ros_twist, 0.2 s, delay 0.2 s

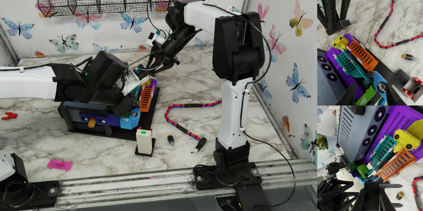R 322 -99 202, -13 68 -72, 26 -68 -69, 23. L 213 -30 178, 51 -48 -71, -83 -50 -26, 47. Camera -307 -70 685, 69 -6 -72, -10 -100 -1

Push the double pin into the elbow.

right_twist: {linear: {x: 0.003, y: 0.001, z: -0.003}, angular: {x: 0.01, y: -0.01, z: -0.01}}
right_gripper: {position: 0.000}
left_twist: {linear: {x: 0.076, y: -0.001, z: 0.086}, angular: {x: -0.65, y: 0.11, z: 0.15}}
left_gripper: {position: 0.060}
